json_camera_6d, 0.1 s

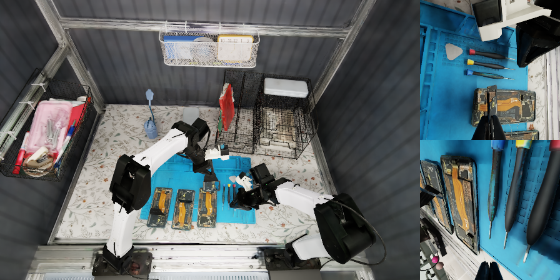R 92 262 892, -69 45 56, 72 39 57, 0. L 6 134 884, 50 70 50, 5 56 -83, 1. Camera 932, 3 -57 -82
{"right": {"position": [0.092, 0.262, 0.892], "rotation": [-0.039, -0.801, 0.598, 0.720, 0.393, 0.572], "gripper": 0.000}, "left": {"position": [0.006, 0.134, 0.884], "rotation": [0.862, -0.443, -0.247, 0.050, 0.559, -0.828], "gripper": 0.001}}

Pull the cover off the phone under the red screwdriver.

{"right": {"position": [0.104, 0.252, 0.895], "rotation": [0.184, -0.809, 0.558, 0.718, 0.498, 0.486], "gripper": 0.000}, "left": {"position": [-0.002, 0.136, 0.906], "rotation": [0.872, -0.458, -0.175, 0.043, 0.428, -0.903], "gripper": 0.000}}
